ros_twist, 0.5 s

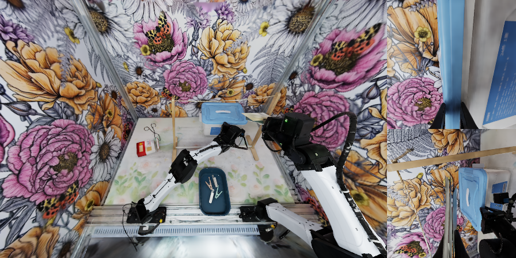R 321 -284 394, 93 -9 -36, -35 9 -93, 8. L 496 -167 185, 98 -9 -20, -20 2 -98, 20. Camera -67 58 795, 65 -1 -76, -1 -100 0

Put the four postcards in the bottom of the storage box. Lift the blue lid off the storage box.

right_twist: {linear: {x: 0.000, y: 0.000, z: 0.000}, angular: {x: 0.00, y: 0.00, z: 0.00}}
right_gripper: {position: 0.000}
left_twist: {linear: {x: 0.000, y: -0.001, z: 0.000}, angular: {x: -0.01, y: 0.01, z: 0.02}}
left_gripper: {position: 0.000}
